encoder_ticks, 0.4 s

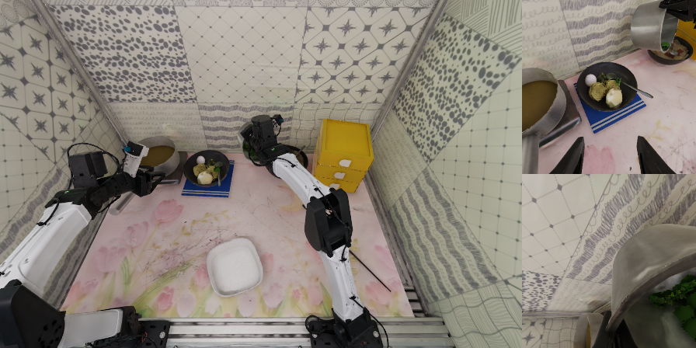R joints 26 132 123 -10 6 64, 615 -20 250, 88 32 -34, -13 -53 -84, 5. L joints 8 79 65 -22 33 22, 405 275 252, 75 -45 -48, -51 -86 2, 50. Camera -46 -58 800, 63 -1 -78, 0 -100 1
2345,3544,3443,1935,2120,2782,5,2140,2946,2789,1798,2418,2300,50

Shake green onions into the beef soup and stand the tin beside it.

2282,3507,3389,2020,2131,2817,0,2140,2946,2789,1798,2418,2300,50
